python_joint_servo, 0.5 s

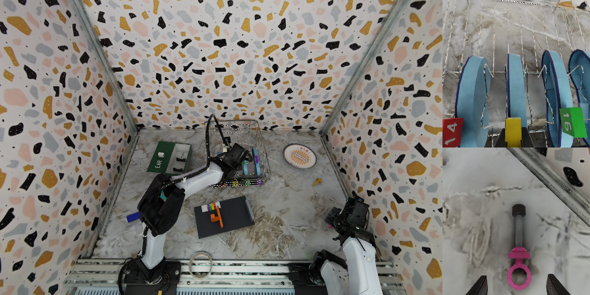R joints -27 42 22 -33 8 11, 182 -428 78, 47 -40 -79, -66 -75 -1, 50. L joints -43 112 85 -23 -25 -40, 424 15 142, 72 -9 -69, 4 -98 18, 11. Camera -110 67 870, 64 -1 -77, 1 -100 2
right.servo_j([-0.479, 0.733, 0.377, -0.583, 0.148, 0.193])
right.gripper.move(0.050)
left.servo_j([-0.745, 1.961, 1.484, -0.396, -0.428, -0.700])
left.gripper.move(0.011)

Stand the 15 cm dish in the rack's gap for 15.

right.gripper.move(0.049)
left.servo_j([-0.744, 2.008, 1.473, -0.340, -0.431, -0.720])
left.gripper.move(0.000)
